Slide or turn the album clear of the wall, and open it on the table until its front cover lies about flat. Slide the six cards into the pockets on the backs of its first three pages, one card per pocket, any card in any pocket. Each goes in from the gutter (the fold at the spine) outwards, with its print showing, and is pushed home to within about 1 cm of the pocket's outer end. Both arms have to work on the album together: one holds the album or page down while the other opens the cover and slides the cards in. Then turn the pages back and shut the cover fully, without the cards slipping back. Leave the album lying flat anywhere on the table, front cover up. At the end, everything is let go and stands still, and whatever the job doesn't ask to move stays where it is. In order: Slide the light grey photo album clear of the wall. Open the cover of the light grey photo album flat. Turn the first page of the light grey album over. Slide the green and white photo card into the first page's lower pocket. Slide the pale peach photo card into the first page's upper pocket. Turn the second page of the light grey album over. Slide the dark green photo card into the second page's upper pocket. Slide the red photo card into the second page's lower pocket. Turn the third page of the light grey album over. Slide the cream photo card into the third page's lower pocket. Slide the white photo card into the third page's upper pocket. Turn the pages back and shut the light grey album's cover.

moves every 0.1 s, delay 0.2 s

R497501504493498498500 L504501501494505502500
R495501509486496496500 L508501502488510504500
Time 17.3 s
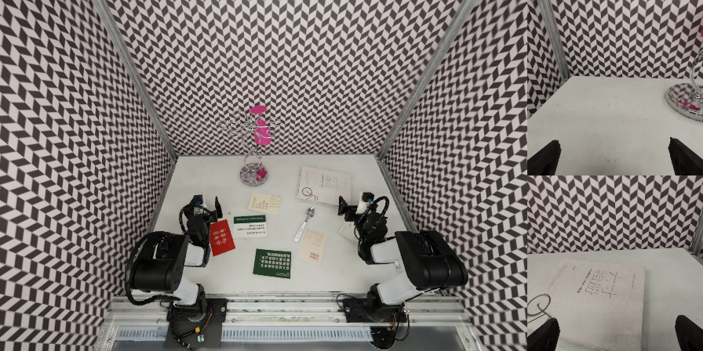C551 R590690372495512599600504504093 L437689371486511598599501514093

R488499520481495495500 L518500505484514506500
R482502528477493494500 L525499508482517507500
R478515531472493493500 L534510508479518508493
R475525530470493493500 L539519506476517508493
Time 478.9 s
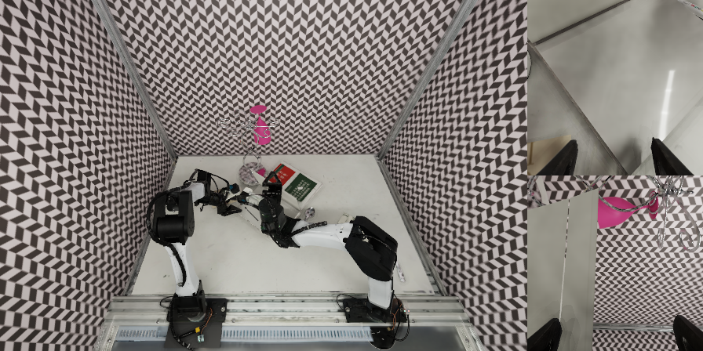C551 R508662375507508599500400508090 L472712375578561514520497402064

R514509527484495498500 L517500499507498501500
R521509531484496499500 L514505502507498501500
R523511531484496499500 L509508509508498501500
R519512528484496499500 L504510511508498501500
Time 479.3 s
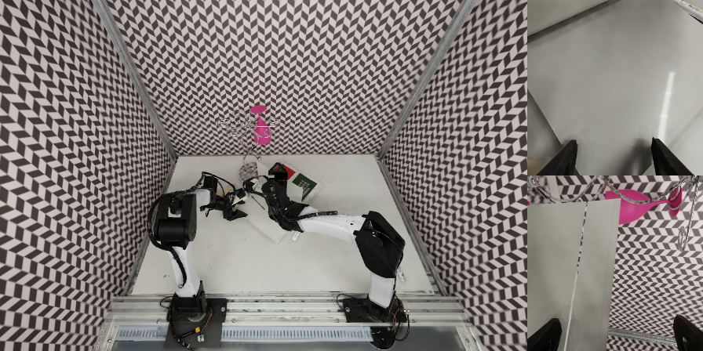C551 R513663385505521598500402521090 L478715372578561515521498402064

R518516527484496499500 L502508510507498502500
R517524527484496499500 L501507507505499502500
R514531526484496499500 L500506505503499502500
R514542526484496498500 L500506504501499503500
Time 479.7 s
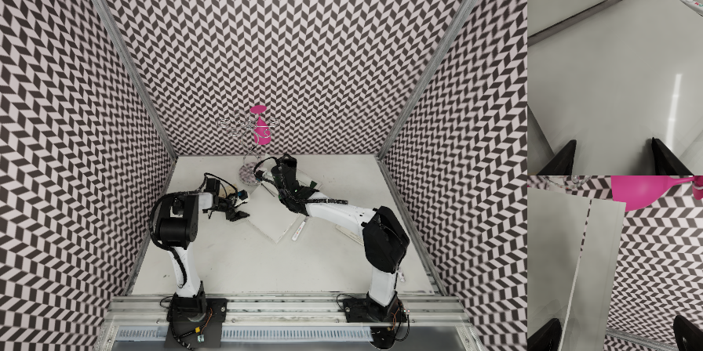C551 R522663395505532595502405532090 L480717373578559519522503402064

R513549525483495497500 L500506503
R511548522484495498500 L500506503
R509549521485496499500 L499506503
R507548518486496499500 L499506502
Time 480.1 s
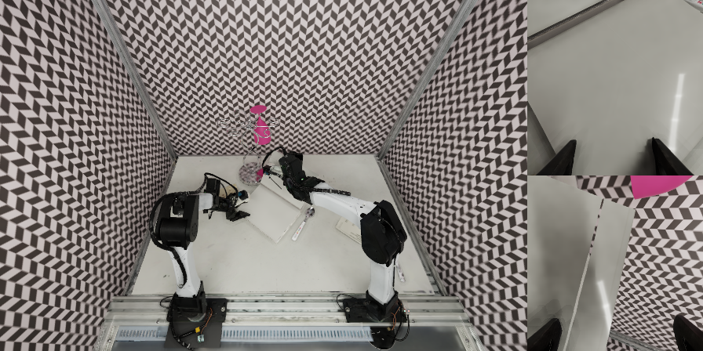C551 R529670404505543590502410543090 L480717374578559520522505403064

R505547515487496499500 L499506501
R502538510490496499500 L498505500
R500534506491497500500 L499505500
R498530505492497500500 L499505500
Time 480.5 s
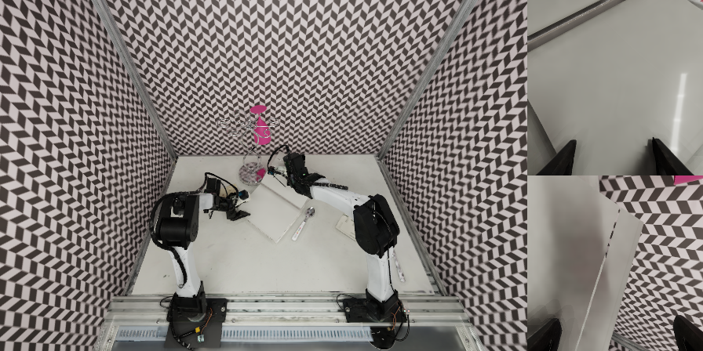C551 R533681410505552585501414552090 L481717374578559521522506403064

R498530504492497500500 L499504499
R500531504492498500500 L499504500
R501529503493498499500 L499504499
R501527503493499499500 L499505499
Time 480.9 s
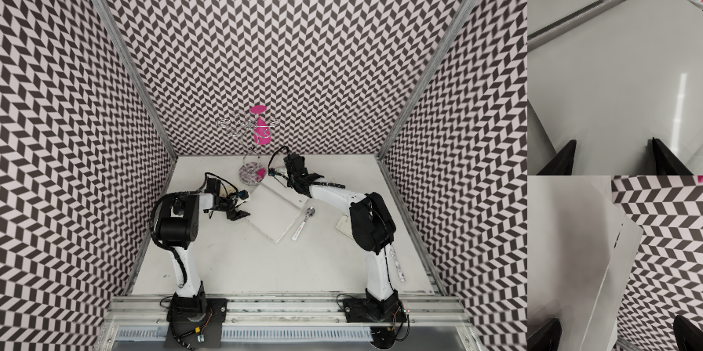C551 R533686411503555583501417555090 L481717374578559521522506403064

R500525503494499499500 L499504499
R500524503494499500500 L499504499
R501525502494498500500 L499504499
R501522502494498500500 L499505499
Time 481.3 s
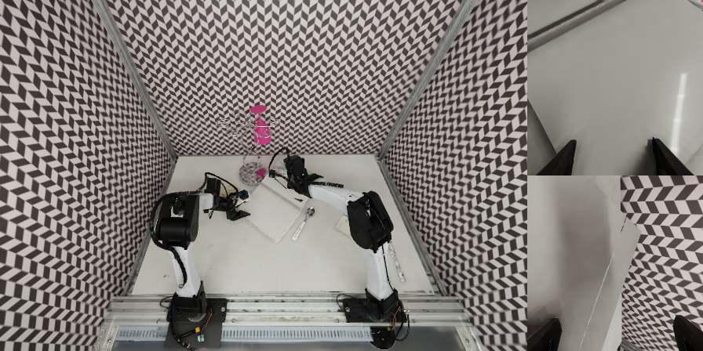C551 R533690412503557582501418557090 L481717374578559521522506403064

R500520502495498499500 L499504499
R499518501495499499500 L499504499
R499517501496499499500 L499504499
R499516500496499499500 L499505499
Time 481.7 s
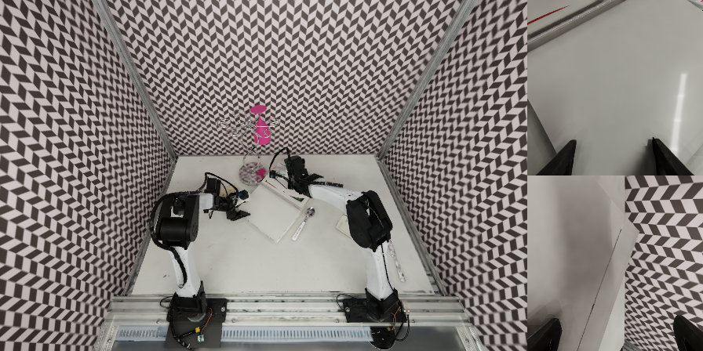C551 R534692412503559581501419559090 L481717374578559521522506403064

R499516500496499499500 L499504499
R499514500496499499500 L499504499
R500509500497499500500 L499504499
R501504500 L499504499
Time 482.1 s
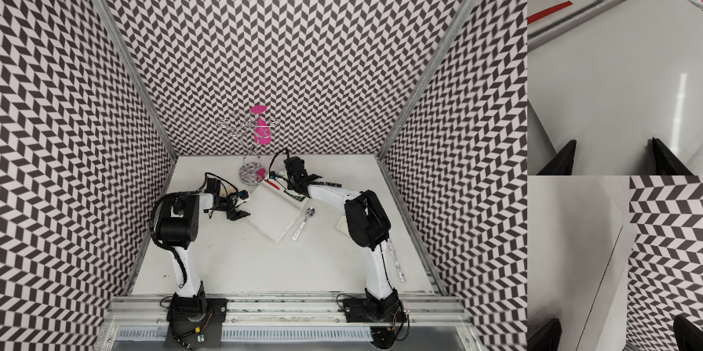C551 R533695412503560580500420560090 L481717374578559521522506403064

L499504499
L499504500
L499505499
L499504499
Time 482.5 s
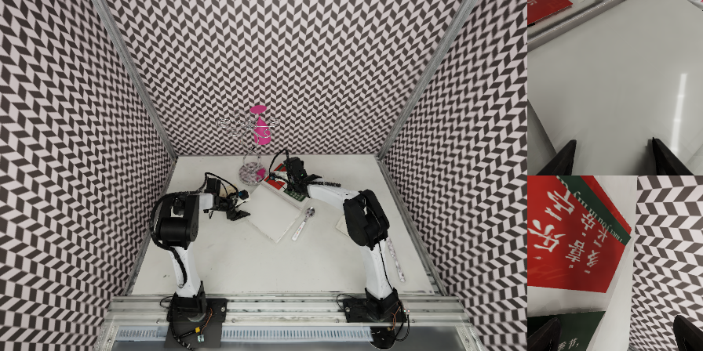C551 R533696412502561579500421561090 L481717374578559521522506403064

L499504499
R499494491499501504500 L499489499
R497487484497501509500 L499474499
R496482476496502513500 L499461499
R488478470496501516496 L491451505499498499500
R480475469497502518500 L484441512500497496500
